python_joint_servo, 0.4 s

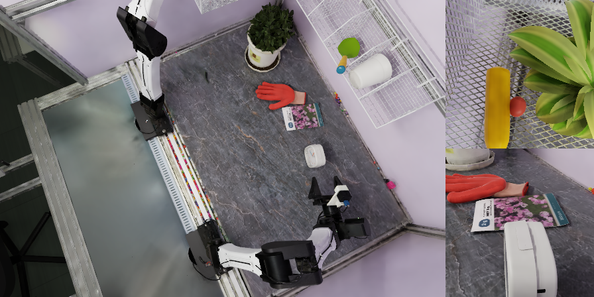R joints -13 124 75 4 -78 -42, 482 -249 117, 38 91 -17, 92 -39 -4, 76. L joints 30 113 137 -75 11 15, 427 516 345, 63 15 -76, 20 -98 -3, 31. Camera 117 -124 941, 9 17 -98, 90 -43 0
right.servo_j([-0.231, 2.168, 1.309, 0.077, -1.360, -0.729])
right.gripper.move(0.076)
left.servo_j([0.520, 1.966, 2.394, -1.307, 0.196, 0.265])
left.gripper.move(0.031)

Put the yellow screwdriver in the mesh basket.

left.servo_j([0.366, 1.565, 2.170, -1.143, -0.035, -0.030])
left.gripper.move(0.053)
